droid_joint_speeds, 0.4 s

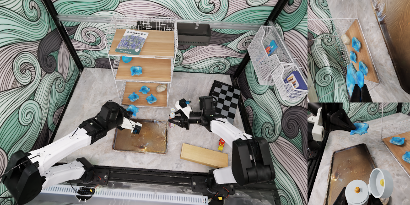R joints 12 84 42 -7 -65 -33, 272 -90 163, 9 94 -32, 96 -16 -20, 28. L joints -33 62 36 -11 -1 90, 283 120 162, 68 -43 -59, -49 33 -81, 2. Camera -132 -21 894, 56 3 -83, 6 -100 1

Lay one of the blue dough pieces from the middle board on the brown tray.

[0.00, 0.00, 0.00, 0.00, 0.00, 0.00, 1.00, 0.19, -0.12, -0.44, 0.27, 0.25, 0.18, 1.00]
